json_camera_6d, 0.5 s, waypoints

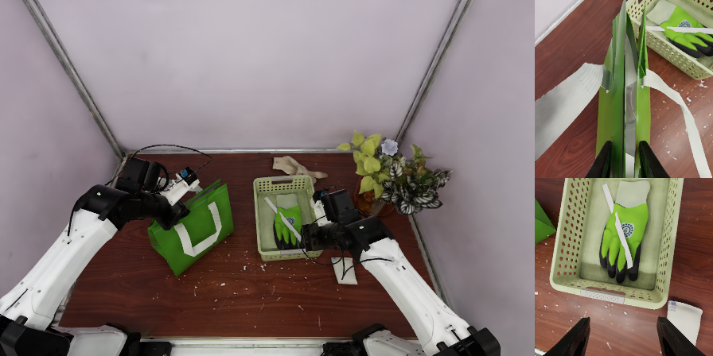R 132 160 785, -24 22 95, 96 -7 26, 60. L -228 83 764, 31 16 94, 72 60 -34, 25. Camera 885, -1 -63 -77
{"right": {"position": [0.132, 0.160, 0.785], "rotation": [-0.123, -0.974, 0.190, 0.963, -0.071, 0.260], "gripper": 0.060}, "left": {"position": [-0.228, 0.083, 0.764], "rotation": [0.620, -0.781, -0.076, 0.719, 0.605, -0.342], "gripper": 0.025}}

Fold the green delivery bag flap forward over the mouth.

{"right": {"position": [0.132, 0.160, 0.785], "rotation": [-0.123, -0.974, 0.190, 0.963, -0.071, 0.260], "gripper": 0.060}, "left": {"position": [-0.372, -0.048, 0.858], "rotation": [0.450, -0.893, -0.017, 0.876, 0.444, -0.190], "gripper": 0.000}}
